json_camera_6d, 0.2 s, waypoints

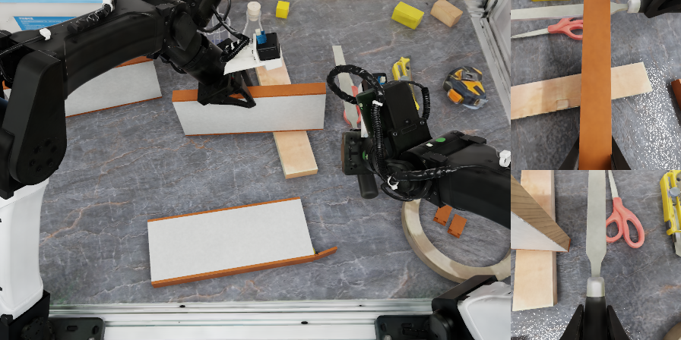R 175 -40 769, -8 -16 98, 100 -5 7, 20. L -12 -126 786, 61 39 69, 0 87 -49, 22. Camera 727, 2 -50 -87
{"right": {"position": [0.175, -0.040, 0.769], "rotation": [-0.032, -0.986, -0.164, 0.996, -0.045, 0.075], "gripper": 0.020}, "left": {"position": [-0.012, -0.126, 0.786], "rotation": [0.789, -0.298, -0.536, -0.002, 0.873, -0.488], "gripper": 0.022}}

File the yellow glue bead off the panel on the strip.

{"right": {"position": [0.187, 0.052, 0.705], "rotation": [0.032, -0.975, -0.222, 0.999, 0.032, 0.002], "gripper": 0.000}, "left": {"position": [-0.024, -0.105, 0.804], "rotation": [0.832, -0.311, -0.460, 0.010, 0.837, -0.547], "gripper": 0.000}}
